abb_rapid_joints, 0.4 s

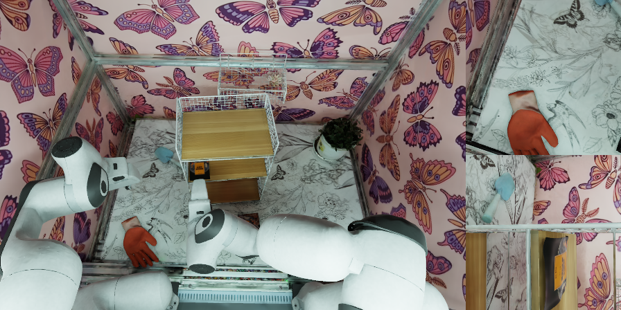R joints 11 0 53 -141 -100 128 92, 330 124 277, 92 10 -39, 38 5 92, 77. L joints 12 -39 7 -158 5 119 41, 312 411 318, 0 0 -100, 33 -94 0, 78. Camera 0 20 1133, 49 0 -87, 2 -100 1
T_ROB_R: MoveAbsJ [11.0,0.0,52.8,-140.7,-99.7,127.8,91.9], vmax, fine, tool0;
T_ROB_R: g_MoveTo 76.7;
T_ROB_L: MoveAbsJ [12.1,-39.0,6.7,-157.8,4.5,118.9,41.1], vmax, fine, tool0;
T_ROB_L: g_MoveTo 78.0;

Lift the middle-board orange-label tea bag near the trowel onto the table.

T_ROB_R: MoveAbsJ [9.9,12.9,50.0,-133.6,-109.6,122.9,92.0], vmax, fine, tool0;
T_ROB_R: g_MoveTo 78.0;
